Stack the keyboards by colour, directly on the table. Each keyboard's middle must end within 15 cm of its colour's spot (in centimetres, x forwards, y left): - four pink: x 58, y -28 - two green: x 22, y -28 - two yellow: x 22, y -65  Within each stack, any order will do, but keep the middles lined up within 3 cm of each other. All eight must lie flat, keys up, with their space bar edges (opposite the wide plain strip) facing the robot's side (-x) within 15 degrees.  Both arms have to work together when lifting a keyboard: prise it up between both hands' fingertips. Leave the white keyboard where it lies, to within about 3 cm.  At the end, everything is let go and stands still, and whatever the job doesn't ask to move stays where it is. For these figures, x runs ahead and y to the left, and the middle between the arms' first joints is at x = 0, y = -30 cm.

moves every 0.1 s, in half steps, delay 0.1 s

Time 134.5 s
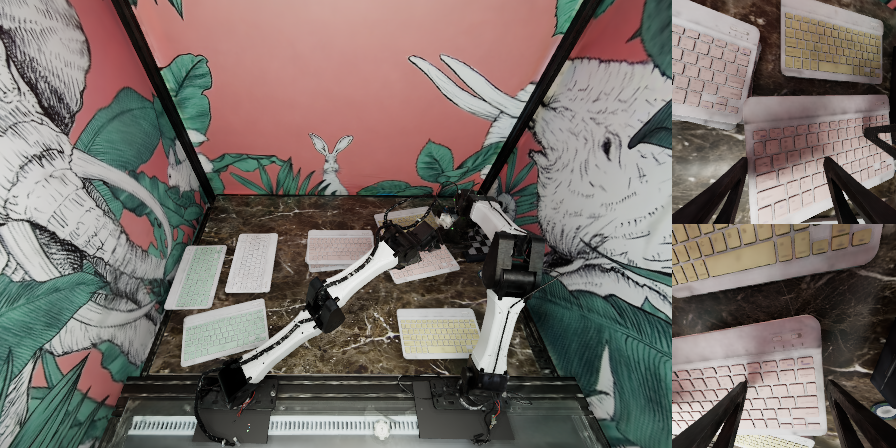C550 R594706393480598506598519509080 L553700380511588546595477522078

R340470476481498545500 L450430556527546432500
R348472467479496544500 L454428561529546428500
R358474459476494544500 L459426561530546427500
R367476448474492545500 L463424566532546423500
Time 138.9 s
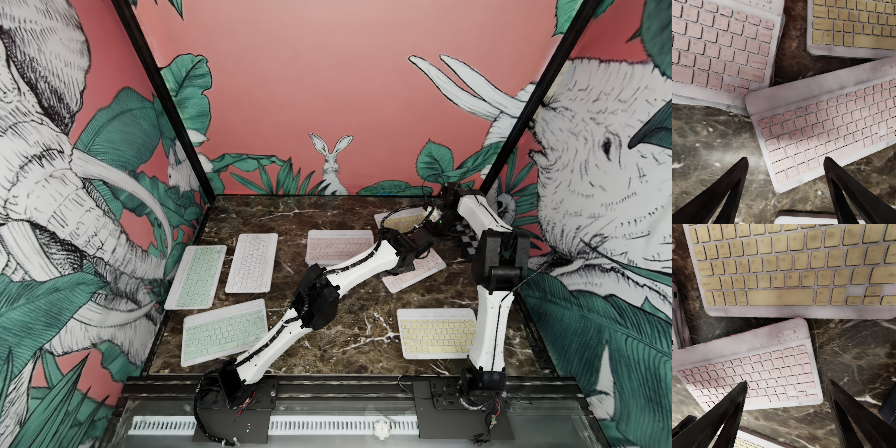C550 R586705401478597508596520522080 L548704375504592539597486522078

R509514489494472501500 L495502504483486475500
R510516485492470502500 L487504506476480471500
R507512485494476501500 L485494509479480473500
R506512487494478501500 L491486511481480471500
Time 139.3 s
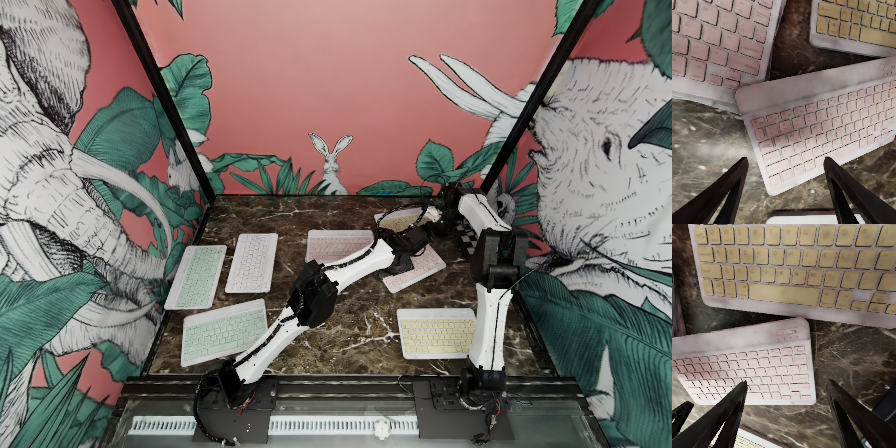C550 R587706401477597504593521532080 L548708375511594532594480528078

R505510484493478503500 L495486504481482471500
R506510487493480503500 L494490498481484474500
R506512487493480503500 L493492500483484475500
R504512486493482503500 L493490503485486476500
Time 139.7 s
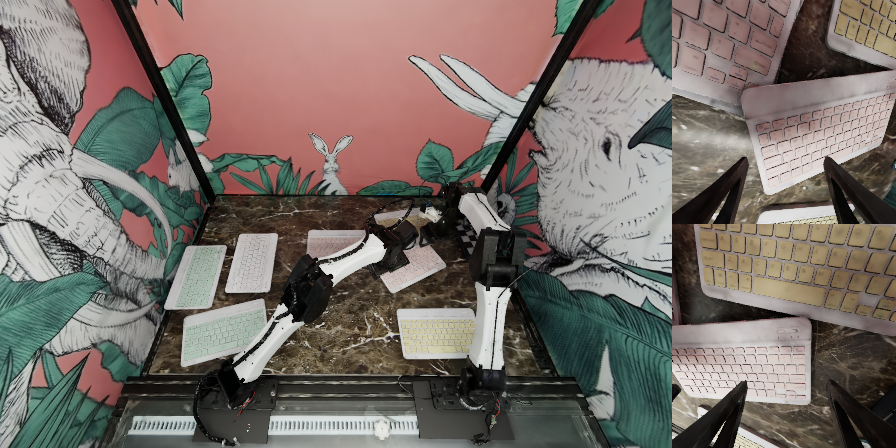C550 R588706401476597501589521539080 L547709376519595525588473538078

R501508487494486501500 L496486502490490482500
R500508488494490501500 L499482502494492487500
R500506488496494502500 L500478500496494491500
R501506491496494502500 L496480500499496494500
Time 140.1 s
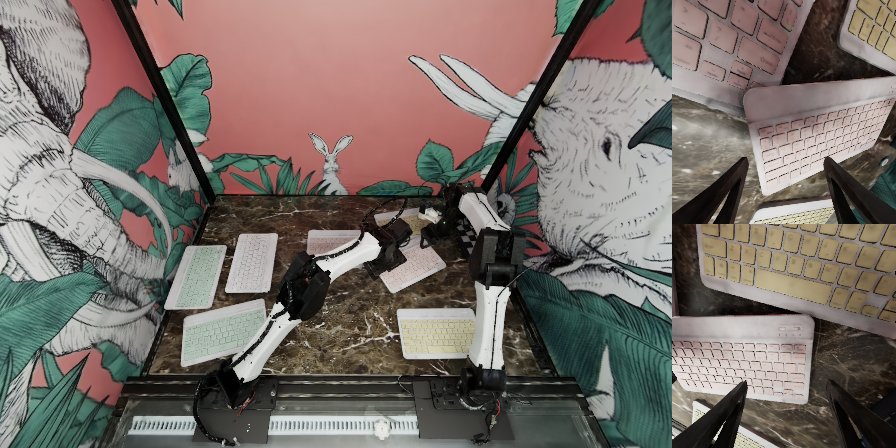C550 R588707400476597499587522544080 L547710376525595521585469543078

R501508491496496502500 L494480498
R501508491 L493480500
R502506494 L494482501
R500504496 L493488503
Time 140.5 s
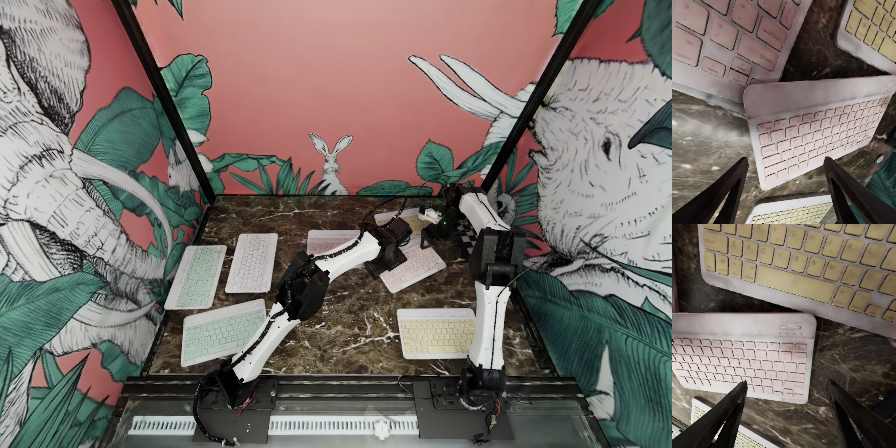C550 R588707400475597498586523545080 L547708376526594521584467544078

R499504497 L494498501
R499504497 L496506500
L497508498
L498508499
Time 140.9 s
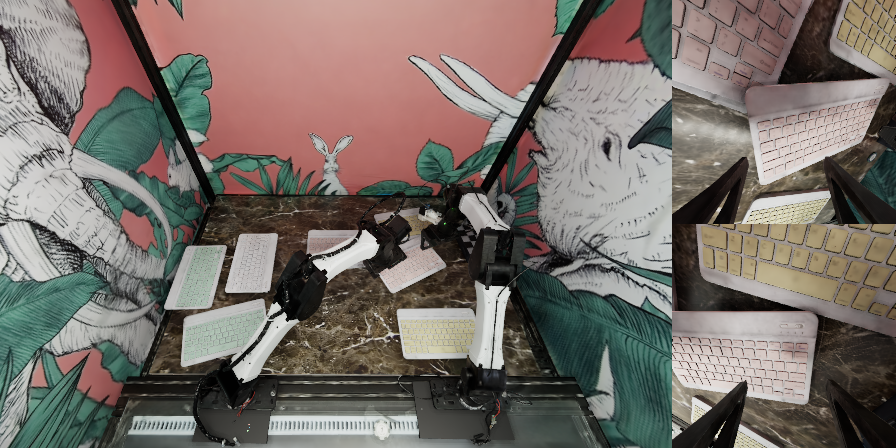C550 R588708399475597497586523545080 L547706377527594521583466544078

L498506499
L500504500
hold
hold
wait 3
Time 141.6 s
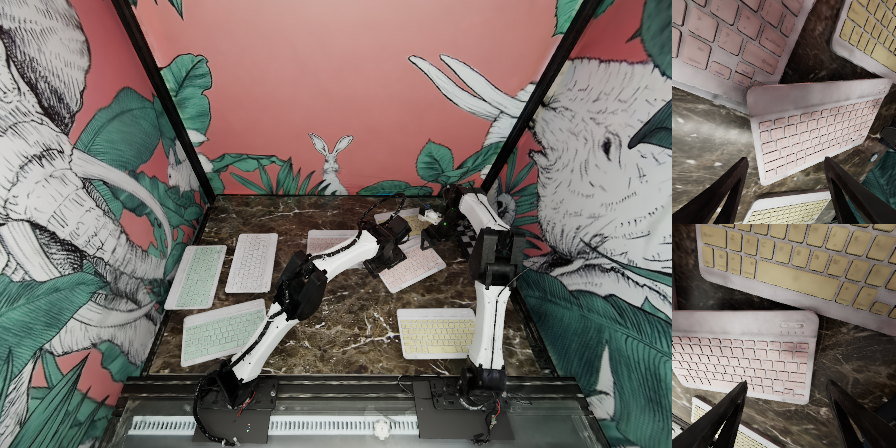C550 R588708399475597497586524545080 L546707376527594521583467544078

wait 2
R477488492 L477494492
R452476482503504502500 L453484484
R430468472507506504500 L429476474501502503500
R412448475514506504500 L424456478507504497500
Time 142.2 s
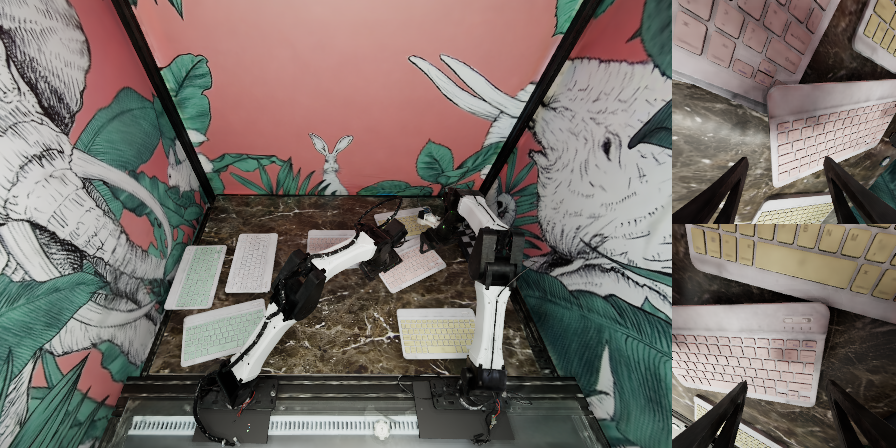C550 R587711395475596493587526543080 L541710373523596518584471546078

R404434486523506505500 L429446481509506494500
R430442503523506505500 L455458488510508492500
R433454500520508506500 L455470488509508494500
R431464494517510506500 L447484483507508497500
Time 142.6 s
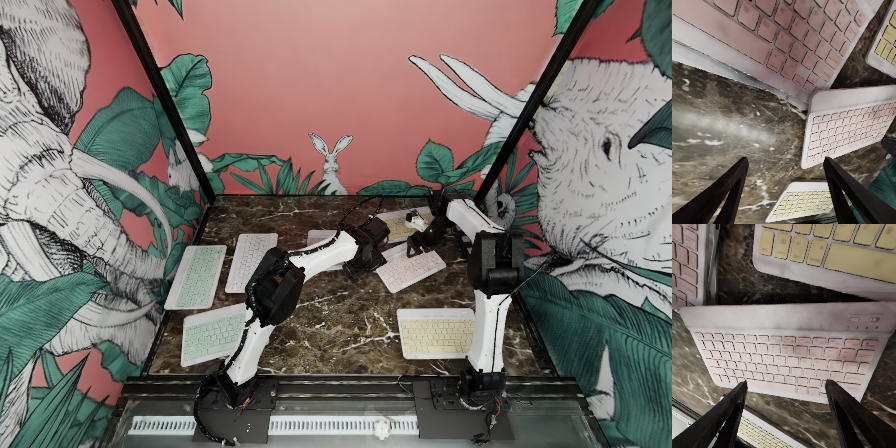C550 R573706390473596496586526543080 L529703370523595519584470546078

R419466482516512505500 L428490471504508500500
R432462492516508505500 L447482483506508499500
R426458498519508507500 L450478485508508495500
R427462496519510507500 L447480483508508495500
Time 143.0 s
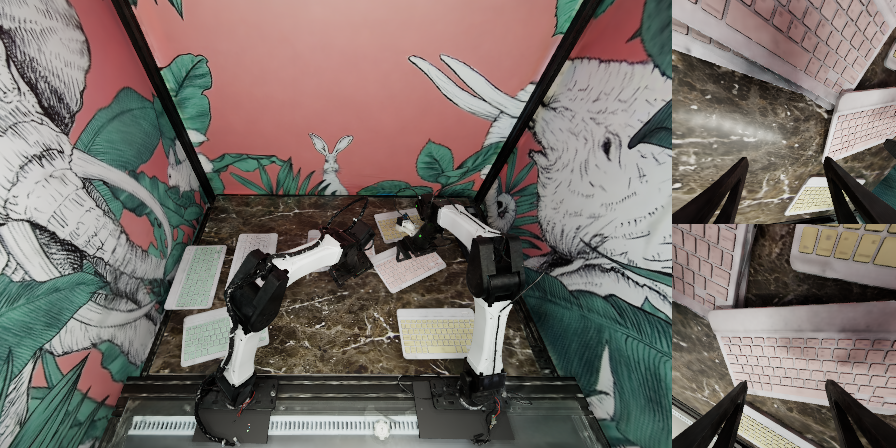C550 R563705385472596498587527541080 L518703366522596519585472545078

R418464483517512506500 L426488472506508499500
R433464493517508506500 L446488480506508499500
R428462497519508507500 L447486483507508497500
R429464495519510507500 L445490479506510499500
